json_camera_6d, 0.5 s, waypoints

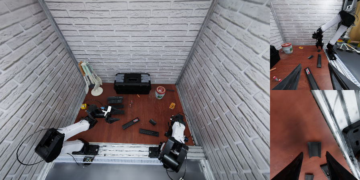R 308 388 831, 7 67 74, -56 64 -53, 59. L -126 191 737, 100 3 -2, -4 76 -64, 70. Camera 932, -1 -64 -77
{"right": {"position": [0.308, 0.388, 0.831], "rotation": [0.825, 0.374, -0.423, -0.560, 0.640, -0.526], "gripper": 0.059}, "left": {"position": [-0.126, 0.191, 0.737], "rotation": [0.003, -0.644, -0.765, -0.037, 0.765, -0.643], "gripper": 0.070}}

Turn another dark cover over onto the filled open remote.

{"right": {"position": [0.309, 0.390, 0.831], "rotation": [0.828, 0.368, -0.424, -0.556, 0.643, -0.527], "gripper": 0.060}, "left": {"position": [-0.126, 0.190, 0.737], "rotation": [0.003, -0.637, -0.771, -0.033, 0.770, -0.637], "gripper": 0.070}}
